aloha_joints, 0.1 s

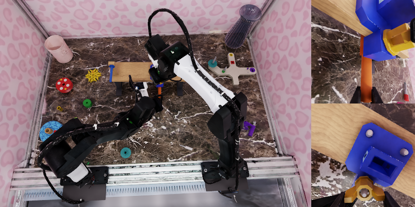R joints 35 121 119 -72 3 9, 388 -39 159, 22 12 -97, 43 -90 -1, 51. L joints -50 102 45 29 -14 -59, 326 -33 86, 71 -51 -49, -3 -71 70, 13. Camera 5 -2 879, 34 -1 -94, -4 -100 0
[-0.874, 1.785, 0.786, 0.500, -0.237, -1.037, 0.15, 0.617, 2.116, 2.074, -1.257, 0.060, 0.165, 0.55]

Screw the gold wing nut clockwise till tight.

[-0.874, 1.785, 0.786, 0.500, -0.237, -1.037, 0.00, 0.642, 2.125, 2.083, -1.266, 0.133, 0.441, 0.40]
